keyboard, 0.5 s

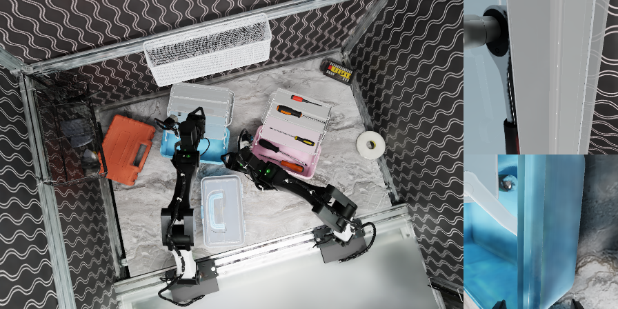R -16 1177 190, -64 69 33, 71 70 -6, 43. L -124 1120 360, 15 47 87, 8 -88 46, 39. Camera 1246, 0 98 17, 100 0 0

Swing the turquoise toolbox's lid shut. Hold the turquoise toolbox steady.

R> f1 w1 x15 L> d1 x14
